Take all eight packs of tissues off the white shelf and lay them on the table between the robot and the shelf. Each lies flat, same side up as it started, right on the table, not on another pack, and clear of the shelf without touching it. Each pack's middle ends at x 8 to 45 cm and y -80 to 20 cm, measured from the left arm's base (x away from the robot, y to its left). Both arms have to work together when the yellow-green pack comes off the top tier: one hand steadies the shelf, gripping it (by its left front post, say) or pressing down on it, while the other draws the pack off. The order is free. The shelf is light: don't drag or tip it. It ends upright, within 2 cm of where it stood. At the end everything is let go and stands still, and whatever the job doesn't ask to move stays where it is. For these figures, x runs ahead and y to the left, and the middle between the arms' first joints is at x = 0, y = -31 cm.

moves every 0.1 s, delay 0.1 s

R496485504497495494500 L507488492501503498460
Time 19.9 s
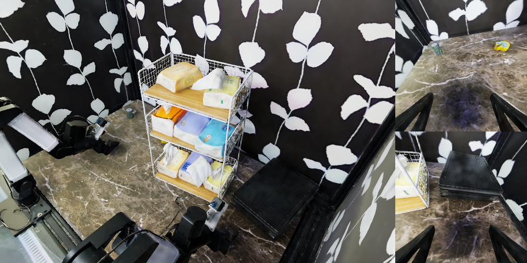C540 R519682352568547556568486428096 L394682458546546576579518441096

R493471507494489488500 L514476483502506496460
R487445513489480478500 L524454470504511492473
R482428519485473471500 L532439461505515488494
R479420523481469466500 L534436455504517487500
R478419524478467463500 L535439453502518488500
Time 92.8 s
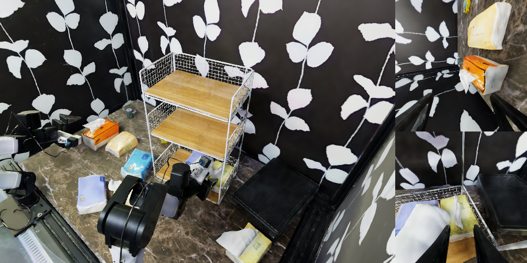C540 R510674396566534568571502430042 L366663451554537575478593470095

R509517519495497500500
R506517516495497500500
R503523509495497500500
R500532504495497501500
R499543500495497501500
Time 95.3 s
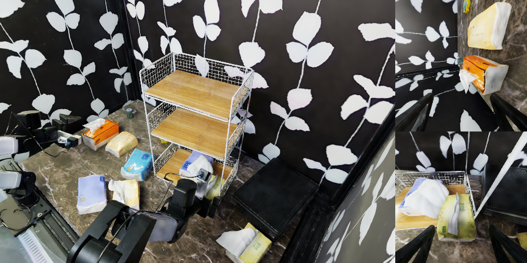C540 R505675378547546576585500448095 L366663451554537575478593470095

R493505502498495500500
R495504502498496500500
R497502501
R499502500
hold
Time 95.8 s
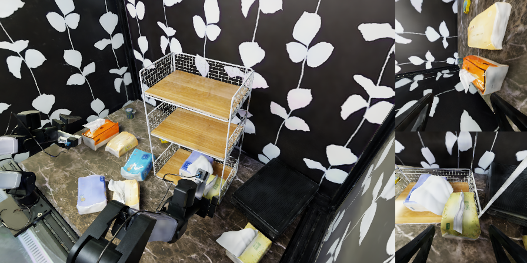C540 R503676379542548577588500452095 L366663451554537575478593470095

hold
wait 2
R504503507
R507506514
R507515513
R505522507
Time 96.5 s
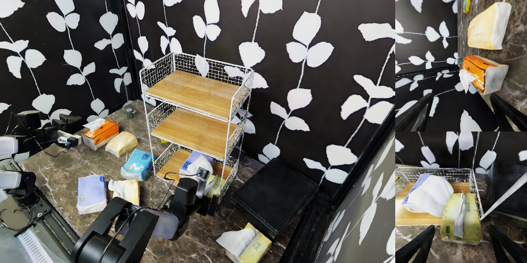C540 R504677381542549577588499453095 L366663451554537575478593470095

R502525502
R501525501503500499500
R500522499503500499500
R500518499503500499500
R500507500504500499500
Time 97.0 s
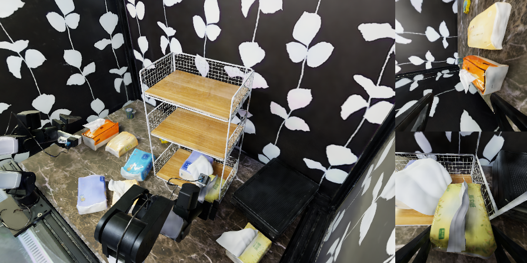C540 R504688382541551576588499453095 L366663451554537575478593470095

R500501500504500499500
hold
R498502498
R498504496
R498505496
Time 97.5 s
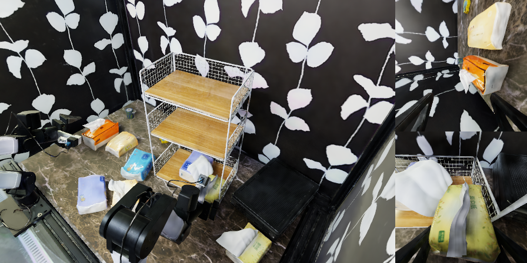C540 R504688383541547578588500453095 L366663451554537575478593470095

R499503498
hold
hold
hold
hold
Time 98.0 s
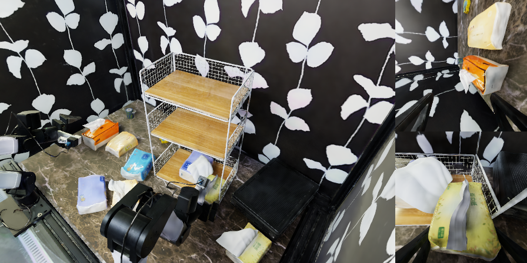C540 R504689383541547578588500453095 L366663451554537575478593470095

R500501500499500500460
R500501500499500500460
R500501500499500500460
R501501499500500500460
R501501499500500500460
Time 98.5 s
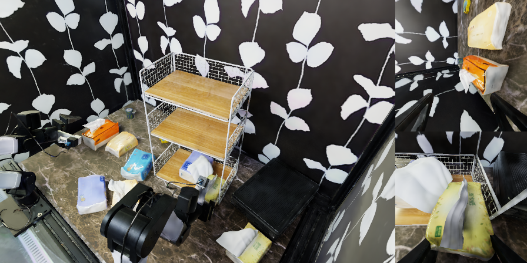C540 R504689383541547578588500453070 L366663451554537575478593470095

R500501500499500500460
R498491496
R496483493
R491480482
R486479473
R480478461
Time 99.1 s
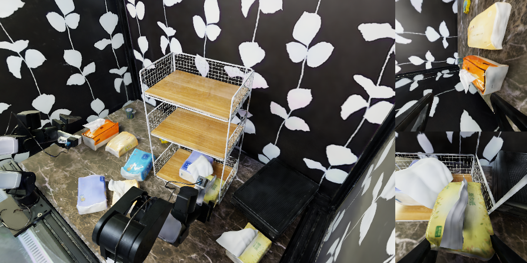C540 R502687379541549577588500453070 L366663451554537575478593470095

R476478454
R476477449
R477477448503499499490
R488490443502495499490
R497503437500490500490
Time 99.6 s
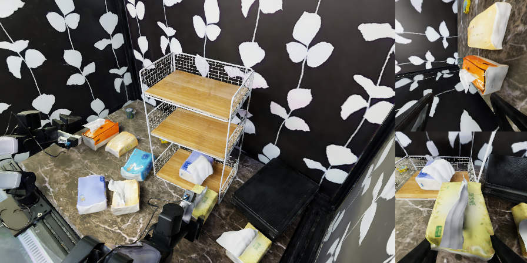C540 R493679359541547579589500454069 L366663451554537575478593470095

R511524457498480500490
R511536485497467500490
R500537509499465500490
R494519520506470495490
R491499519509479492490
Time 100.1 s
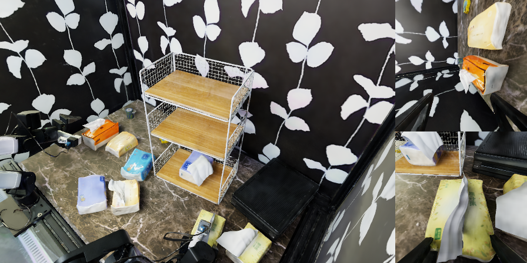C540 R502692344526553580594504467069 L366663451554537575478593470095

R488503509505487496490
R490504503502493499527
R491504501501496501527
R492504499500497502523
R494500500
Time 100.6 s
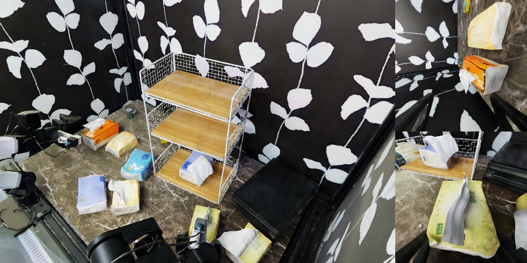C540 R500693347518548586598501479094 L366663451554537575478593470095

R496498501
R496498501
R497498500
R498499500
hold
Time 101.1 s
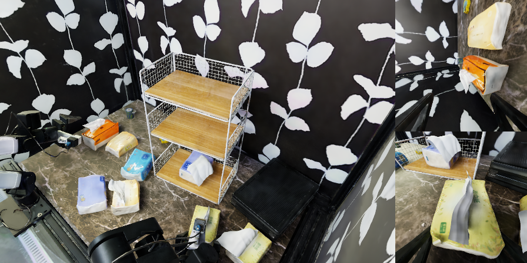C540 R499693347516547587598501481094 L366663451554537575478593470095

hold
hold
R499483496
R498467491
R497450487
R494450484497500504500
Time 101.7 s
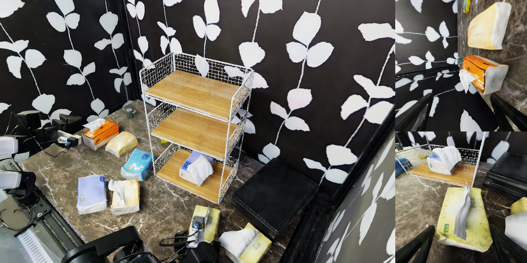C540 R499684346519543589598496481095 L366663451554537575478593470095

R482467501496502509500
R470483518496505512500
R460505542498509513500
R466513555500517510500
R476514563503525506500
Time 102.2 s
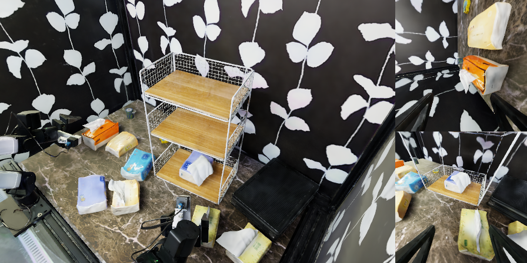C540 R486669355513540591599496488095 L366663451554537575478593470095

R488505567508531501500
R495488572515534497500
R498469580522534494500
R512464569523529495500
R525472552519523497500
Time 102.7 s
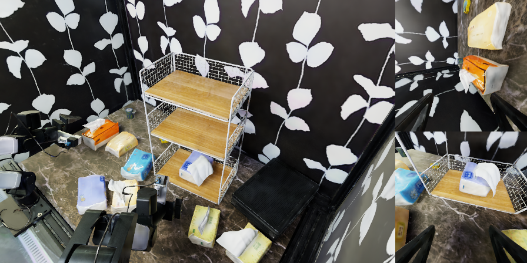C540 R469681382526544586596496473095 L366663451554537575478593470095

R534482530513518499500
R531489522509513500500
R523492516507509500500
R517493514506507500500
R512493510505505500500
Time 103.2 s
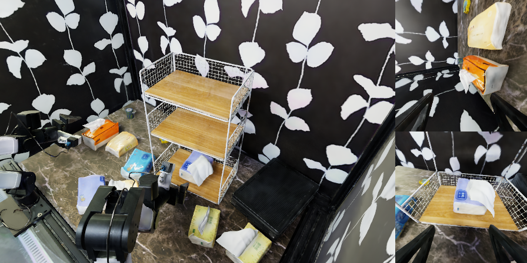C540 R476678394538535586592497460095 L366663451554537575478593470095

R509492507504505500500
R508491505504504500500
R507492505504504500500
R507492505504504500500
R507492505504504500500
R506494504503504500500
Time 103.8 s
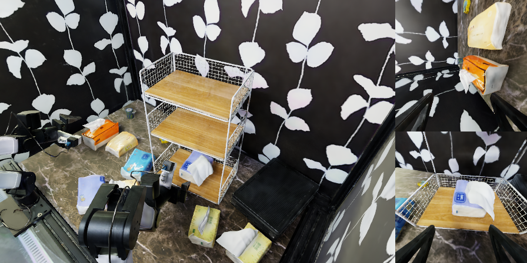C540 R477677395539533586591498459095 L366663451554537575478593470095

R505497502502504501500
R504500500
R502501499
hold
hold
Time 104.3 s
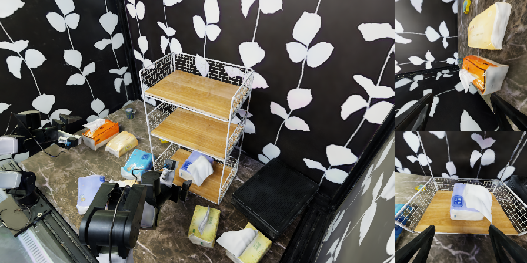C540 R478676396542531585590499456095 L366663451554537575478593470095

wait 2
R504500505
R509500510
R514500516
R515502518499499500500
R514504519
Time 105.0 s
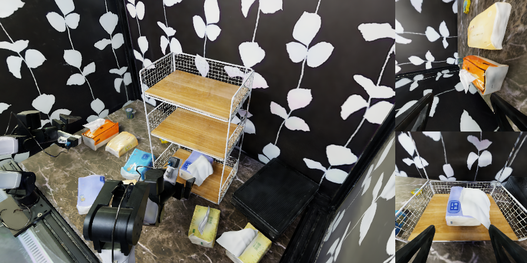C540 R482675399544530584588500453095 L366663451554537575478593470095

R513505519497498500500
R513506519496498500500
R513507519495498499500
R511508515495498499500
R508509512495497499500
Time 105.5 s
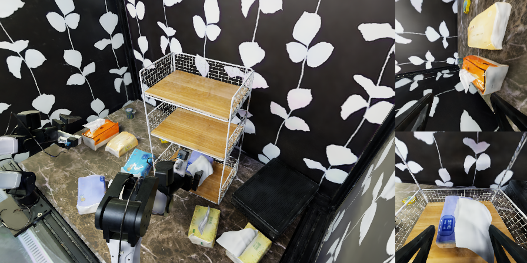C540 R490674407546528584587502451095 L366663451554537575478593470095

R503512506494497500500
R499514503493497500500
R496522501491496502500
R496529501489496504500
R496536500487497505500
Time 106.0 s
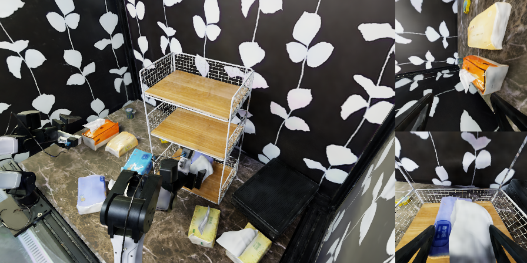C540 R492677410547531583587501451095 L366663451554537575478593470095

R496539499485497506500
R496538497485497506500
R495542493484497506500
R496534492487498505500
R496520495492498503500
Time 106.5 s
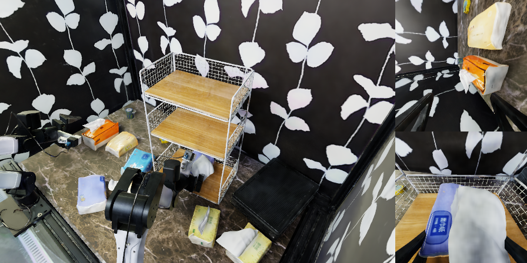C540 R492686410543542579588500452095 L366663451554537575478593470095

R497510498496498502500
R497507499497498502500
R497507499497498502500
R497507499497498502500
R498506499497499501500
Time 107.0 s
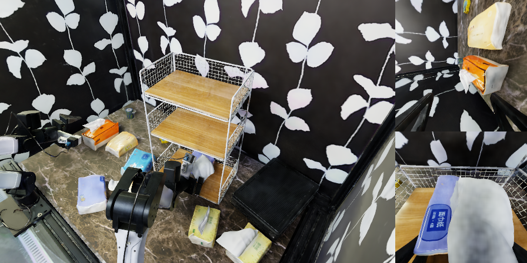C540 R492689410542546578588499453095 L366663451554537575478593470095

R498504500
R499502500
hold
hold
hold
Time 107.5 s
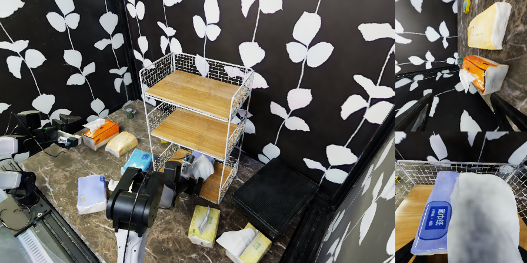C540 R491690409542548577588499453095 L366663451554537575478593470095

hold
R499499500501500500460
R500499500501500500460
R499499500501500500460
R499499500501500500460
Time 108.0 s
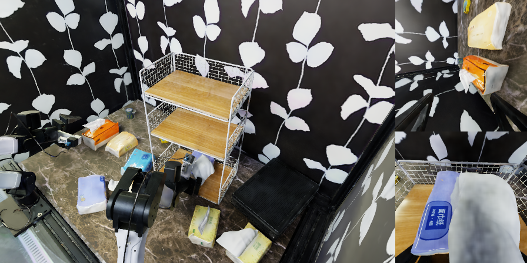C540 R491690409542548577588499453082 L366663451554537575478593470095

R499499500501500500460
R498493497
R496486493
R490484481
R485483468
R475479454
R469476446
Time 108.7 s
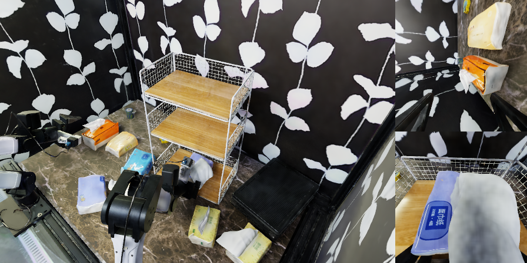C540 R489689402541550576588499453082 L366663451554537575478593470095

R466473441504501499490
R468471441505502498490
R471471442505503498490
R472474440504504498490
R471477437503505499490
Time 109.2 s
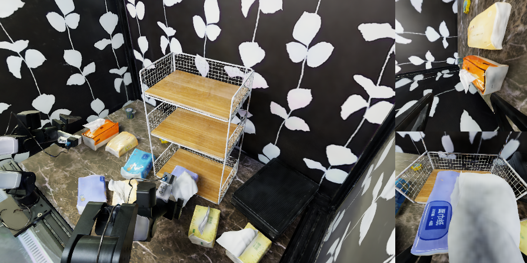C540 R473682378538550578590499457082 L366663451554537575478593470095

R471479434501506499490
R482511453500507499490
R496543471497509498490
R508560486495509497490
R509547493499507498490
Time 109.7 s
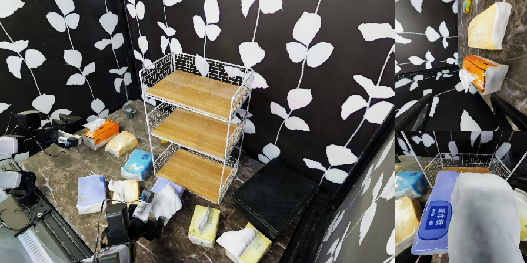C540 R462686360539551577590498456082 L366663451554537575478593470095

R504506507511505500490
R502503503507502499490
R502503498503501499514
R502503495500501498514
R502503493499500498512
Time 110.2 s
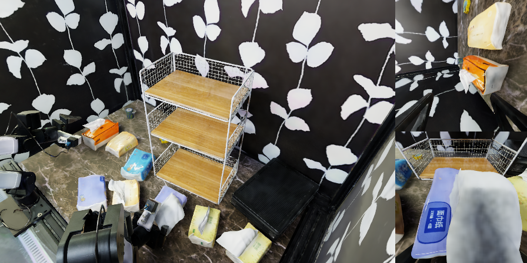C540 R463693361543547577587500451088 L366663451554537575478593470095

R502502494
R502501494
R501501495
R501500496
R501499498
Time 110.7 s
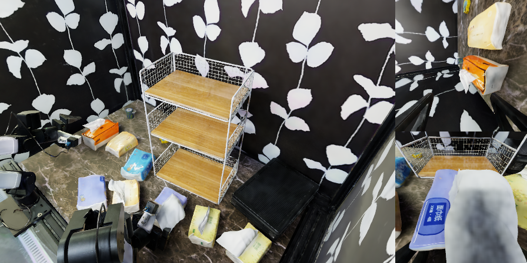C540 R464694360543547577588500452095 L366663451554537575478593470095

R501499499
R501499499
hold
hold
hold
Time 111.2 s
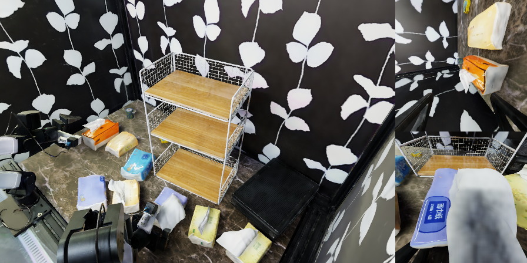C540 R464694360543547577587499452095 L366663451554537575478593470095

hold
R498480496
R495461492
R493446488
R494451483495501500500
R495463477488502498500
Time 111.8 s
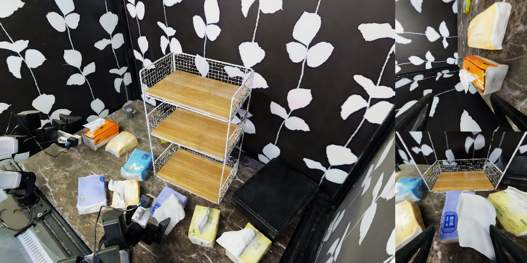C540 R461676360541538583588506453095 L366663451554537575478593470095

R495469471484502497500
R496477471485502497500
R499481472487503497500
R503496478488503497500
R505504485490503498500
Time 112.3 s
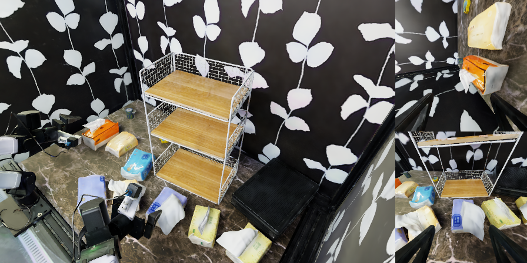C540 R457658354540541582589504454095 L366663451554537575478593470095

R505506491493503499500
R503502496496502500500
R501498498
R501497500
R500497501
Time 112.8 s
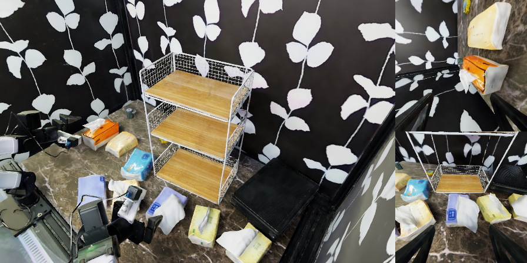C540 R458660350543546578588498452095 L366663451554537575478593470095

R500498501
hold
hold
hold
hold
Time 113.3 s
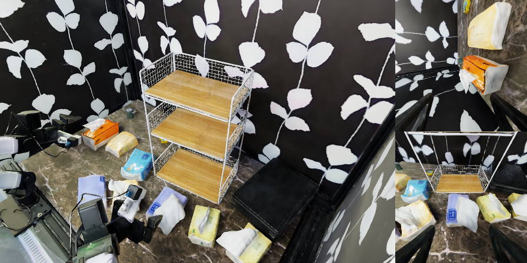C540 R458660350543547577588499452095 L366663451554537575478593470095

hold
hold
hold
hold
hold
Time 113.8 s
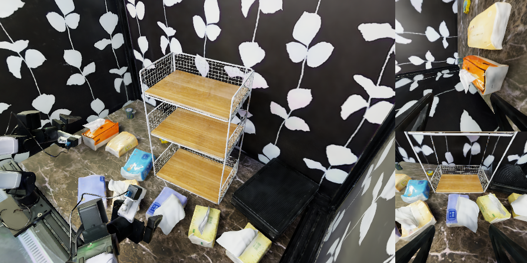C540 R458660351543547577588499452095 L366663451554537575478593470095

hold
hold
hold
hold
hold
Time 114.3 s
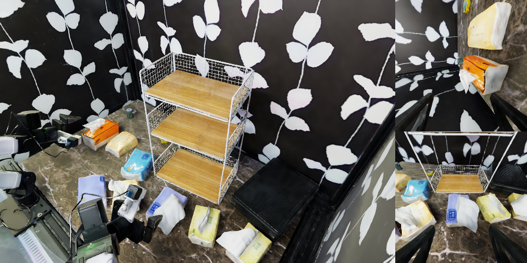C540 R458660351543547577588499452095 L366663451554537575478593470095

done
